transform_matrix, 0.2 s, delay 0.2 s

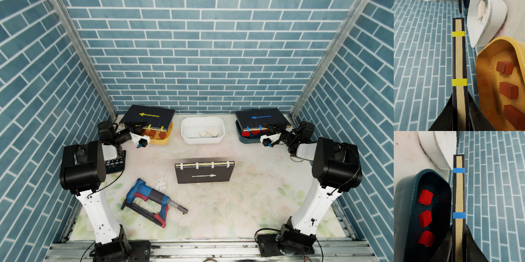R 497 -344 134, 79 59 -19, 20 6 98, 18. L 518 268 150, 67 -73 -11, -11 5 -99, 18. Camera -74 39 800, 64 -3 -77, -5 -100 1
right matrix: -0.586 0.197 0.786 0.497 0.807 0.056 0.587 -0.344 0.071 0.979 -0.192 0.134; gripper: 0.018
left matrix: -0.731 -0.111 0.673 0.518 -0.680 0.047 -0.732 0.268 0.050 -0.993 -0.110 0.150; gripper: 0.018

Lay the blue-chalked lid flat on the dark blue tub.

right matrix: -0.581 0.235 0.779 0.492 0.807 0.042 0.589 -0.342 0.106 0.971 -0.214 0.112; gripper: 0.031
left matrix: -0.735 -0.126 0.666 0.523 -0.675 0.045 -0.737 0.269 0.063 -0.991 -0.118 0.134; gripper: 0.000
